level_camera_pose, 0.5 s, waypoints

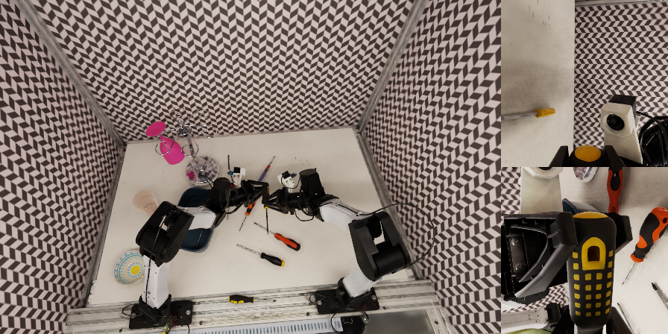R 35 869 415, -92 38 11, 39 92 1, 22. L 29 869 480, 90 15 41, 15 -99 3, 27. Camera 993, -2 84 55, 100 3 0
R509717354408538511539592501022 L507717370590515541515401503027

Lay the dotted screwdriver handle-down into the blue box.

R508717354408538511538592501041 L507717370590515540515401505000
